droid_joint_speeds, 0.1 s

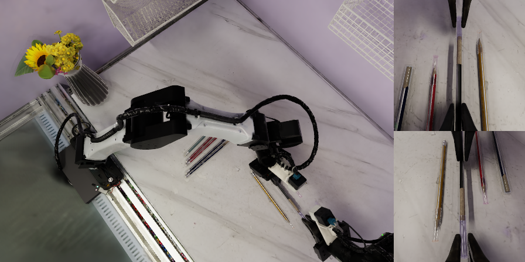R joints -8 118 71 -46 -44 -95, 358 -227 31, 5 70 -71, 100 -7 0, 9. L joints -37 136 99 -27 37 49, 369 -92 29, -8 -69 -72, -100 9 2, 5. Camera 139 -3 779, 19 23 -96, 77 -64 0

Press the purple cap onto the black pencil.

[0.00, -0.01, -0.01, 0.01, 0.01, 0.01, 1.00, 0.01, -0.01, 0.00, -0.01, 0.00, 0.00, 1.00]
